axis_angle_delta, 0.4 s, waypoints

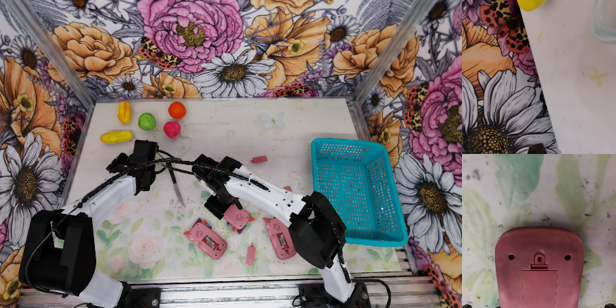R 274 8 53, 0 -1 -100, 74 -67 0, 83. L 390 371 110, 42 76 -50, -27 -42 -86, 0. Camera 31 6 843, 48 -2 -88, -3 -100 1

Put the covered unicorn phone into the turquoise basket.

right position: -1.2 -1.5 0.8; rotation: 0.75 -0.66 -0.03 15.5; gripper: 8.6
left position: 0.0 0.0 0.0
